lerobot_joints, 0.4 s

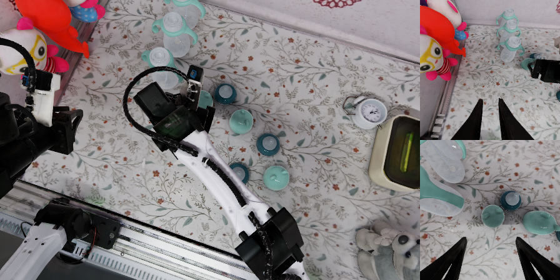R joints 56 143 131 -57 29 52, 375 122 98, 59 0 -81, -1 -100 -1, 82. L joints 9 46 52 -52 4 3, 239 330 233, 70 4 -71, 6 -100 1, 27. Camera 156 7 762, 22 6 -97, 31 -95 1
{"right_j1.pos": 56.4, "right_j2.pos": 142.6, "right_j3.pos": 131.4, "right_j4.pos": -57.5, "right_j5.pos": 28.6, "right_j6.pos": 52.2, "right_grip.pos": 87, "left_j1.pos": 8.7, "left_j2.pos": 46.2, "left_j3.pos": 52.0, "left_j4.pos": -52.2, "left_j5.pos": 4.4, "left_j6.pos": 3.0, "left_grip.pos": 29}

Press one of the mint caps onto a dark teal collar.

{"right_j1.pos": 56.4, "right_j2.pos": 143.1, "right_j3.pos": 131.6, "right_j4.pos": -58.2, "right_j5.pos": 28.7, "right_j6.pos": 52.5, "right_grip.pos": 89, "left_j1.pos": 8.5, "left_j2.pos": 45.7, "left_j3.pos": 52.6, "left_j4.pos": -53.1, "left_j5.pos": 3.3, "left_j6.pos": 2.7, "left_grip.pos": 30}
